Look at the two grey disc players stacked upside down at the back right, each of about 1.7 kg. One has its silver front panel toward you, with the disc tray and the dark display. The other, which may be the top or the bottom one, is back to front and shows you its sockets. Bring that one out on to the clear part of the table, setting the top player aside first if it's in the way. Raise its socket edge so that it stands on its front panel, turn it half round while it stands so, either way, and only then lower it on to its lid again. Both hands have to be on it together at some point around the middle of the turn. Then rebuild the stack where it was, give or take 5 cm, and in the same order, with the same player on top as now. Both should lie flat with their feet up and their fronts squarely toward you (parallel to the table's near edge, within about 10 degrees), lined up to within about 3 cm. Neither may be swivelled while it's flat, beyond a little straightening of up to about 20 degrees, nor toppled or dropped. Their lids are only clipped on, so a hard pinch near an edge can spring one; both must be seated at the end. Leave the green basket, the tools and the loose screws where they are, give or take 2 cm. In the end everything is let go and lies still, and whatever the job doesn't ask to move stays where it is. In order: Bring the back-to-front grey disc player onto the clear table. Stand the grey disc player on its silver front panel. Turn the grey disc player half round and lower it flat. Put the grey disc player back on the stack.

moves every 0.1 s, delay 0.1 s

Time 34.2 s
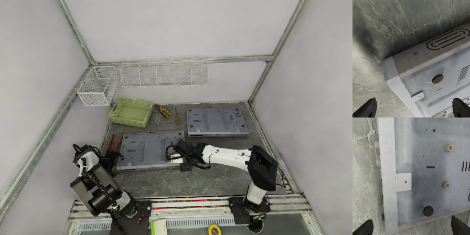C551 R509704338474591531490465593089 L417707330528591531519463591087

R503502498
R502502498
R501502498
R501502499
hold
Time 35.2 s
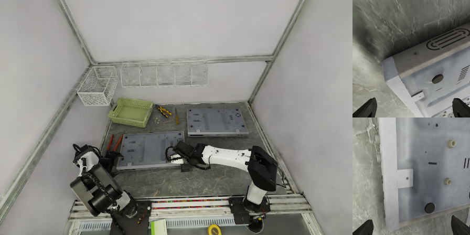C551 R510704338476592532489464593089 L417707330528591531519463591087

R489510502502500503500 L491510512503495503500
R490516505 L492516513502496503500
R494524508501500501500 L495518513502497502500
R500527509 L497517512501499501500
R501525509499501499500 L499515510
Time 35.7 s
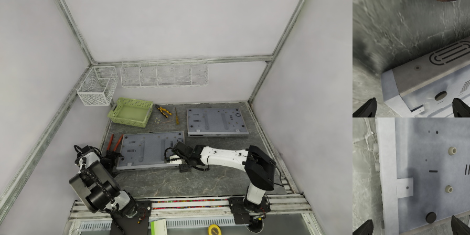C551 R508707338475591533490463592089 L416712332527591533515463592087

R502520507 L500511507500501501500
R503518506499500499500 L501509504
R503514504 L500505503
R503512503 L500503502
R503510503 L500502501
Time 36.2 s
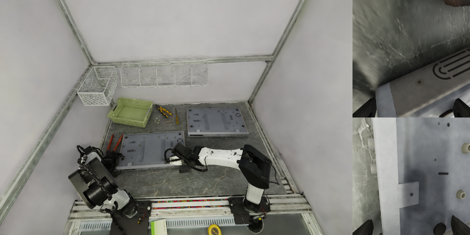C551 R508711339476591533490464593089 L416716333527590533514462592087

R503510503 L501502501
R503510503 L501502500
R503510503 L501502500
R502509502 L501502500
R501505501 L500502499
L500502498
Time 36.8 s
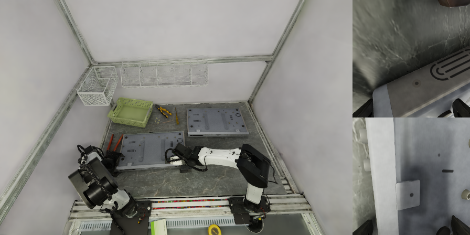C551 R509714340477592533490464593089 L416716334527590533515462591087

L500502498
L500502498
L500502498
L500501498
R500500499500501500491 L500501498499500500493
R500500499500501500491 L500501498499500500493
R501501499500500499494 L500501497498500500495
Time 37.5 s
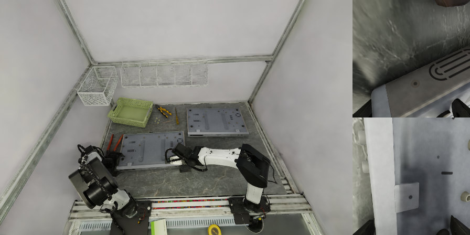C551 R508714340476591533490463593083 L416716334527590534515461591084

R502501498 L500502498
R502501498 L500502498
R502501498 L500502498
R502501498499500499474 L500502498498500499474
R502501498499500499474 L500502498498500499474
R502502498499500499480 L500503497498500500479
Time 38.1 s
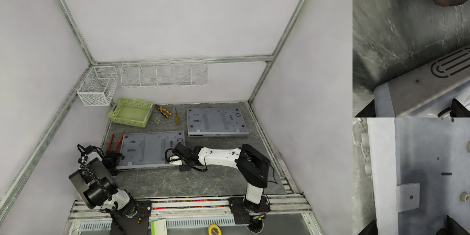C551 R508713340476591534490463592076 L416716334527590534515461591078

R502502498499500499480 L500503497498500500479
R502502498499500499480 L500503497498500500479
R495488508505501503490 L499495506504501500490
R488475517511503506490 L498486514510503500490
R486463521515503508490 L501479517514503499490
R484452525519504510490 L503472519517504497490
R488442524520504509490 L505461516517504496490
R491432521520504508490 L507450513517503496490
R490416522520504509490 L507434515518504496490
R487401526521504510490 L503421521520503498490
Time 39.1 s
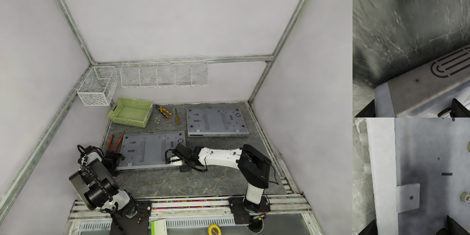C551 R510712339478592532490465593076 L418714332528591532515463592078

R480389533524502514490 L496413533524500500490
R476383537527501518490 L492412541527498502490
R488394538527499519490 L503423545527495502490
R500403538527497518490 L514433550527492501490
R522414539526495516490 L535441556527491500490
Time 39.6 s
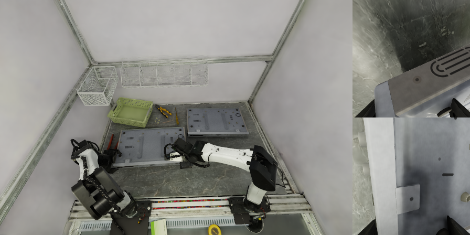C551 R511698340478591534489463592076 L419699333526591533514463592078

R535425539526494516490 L548445560527491499490
R546432541525492514490 L561448563528492497490
R549436543526490513490 L566447568529492496490
R549436550528489512490 L570444573531492495490
R549436554530488511490 L574439577533493494490
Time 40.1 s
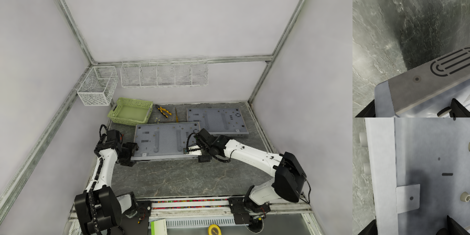C551 R537694346478591534490463593076 L445695340525591533515463592078

R549435559532487510490 L575438579533495492490
R551435563532487508490 L578437582533497491490
R553435567533488507490 L579433585532498491490
R555434571534489505490 L581430585532499491490
R556435575534490504490 L579429586531500491490
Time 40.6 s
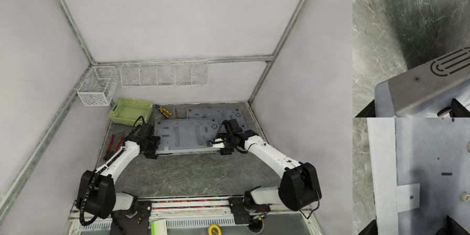C551 R565694355477592532490465593076 L473697350526591532515464592078

R557435579533490502490 L578430585529500490490
R556435584532490500490 L575430585528500490490
R557435586531491500490 L574429584527500490490
R557434586530492500490 L572428584526501490490
R557435586529493499490 L571427583525502491490
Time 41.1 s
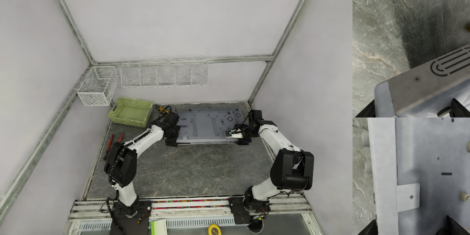C551 R595694372476591534493464593076 L503696369527591532518463591078

R553433587531494498490 L567423583527502489490
R550431586532495498490 L564418582529502487490
R538435578533495497490 L554419574531502485490
R530440571532495497490 L547420567532502484490
R516452554528496497490 L533432549527502485490
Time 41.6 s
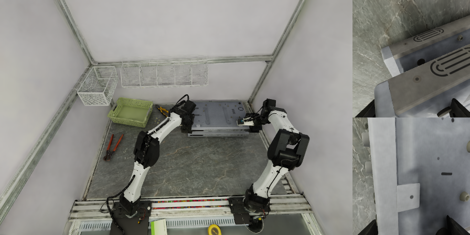C551 R617693392477589539494459591076 L525696391528589536519459589078

R507462544525495498490 L524441538524502487490
R502464537523496499490 L518443532522502487490
R501465536522496499490 L517446531521502488490
R501477528515498500490 L513464525514503491490
R501490520508499500490 L510483519507503494490
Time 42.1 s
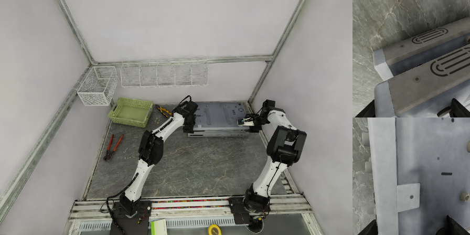C551 R619699395477590536494462592076 L527701393527590533519461590078

R500497511503500501490 L505495511502503497490
R500503502498502501490 L500502502498503499490
R499503502498502501516 L500502501498503499515
R499503502498501501516 L501501501498503498515
R500502502498501501514 L501501501498503498512
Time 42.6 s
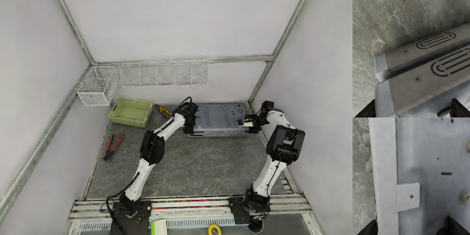C551 R619702395476591534495464593084 L527704393525592531519464591084

R500500503 L502498502499503498500
R500500503 L502498502499503498500
R500500503 L502498502499503498500
R500494503501501500500 L502492501500502497500
R500488502503501499500 L503486500501502496500
